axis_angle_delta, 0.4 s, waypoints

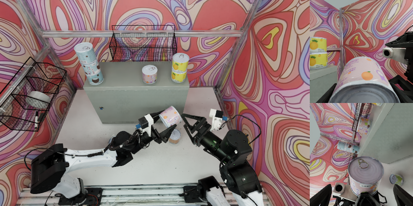R 187 -184 381, 76 65 -6, 12 -23 -97, 92. L 214 -118 362, 45 -80 39, -87 -49 0, 74. Camera -119 -64 880, 63 -1 -78, -2 -100 -1

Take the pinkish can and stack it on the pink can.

right position: 1.7 2.6 -0.9; rotation: 0.18 -0.11 -0.98 3.5; gripper: 9.3
left gripper: 5.8
